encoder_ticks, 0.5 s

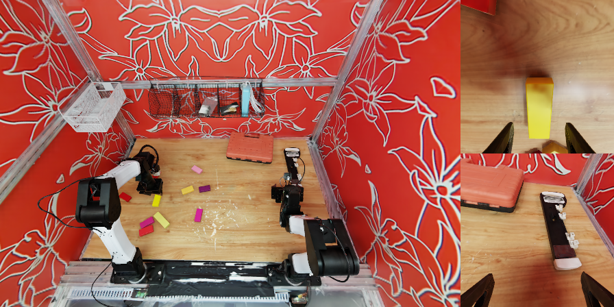R joints 3 81 17 37 12 -3, 353 -324 86, 88 -17 -44, -11 -98 15, 93. L joints 2 108 73 -55 0 3, 335 316 46, 0 0 -100, 0 -100 0, 52. Camera -121 -82 899, 64 3 -77, 1 -100 -2
2080,2973,2237,2470,2185,2009,93,2068,3277,2878,1426,2043,2083,52

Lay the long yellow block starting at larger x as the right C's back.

2080,2973,2237,2470,2185,2009,93,2068,3298,2824,1494,2043,2084,52
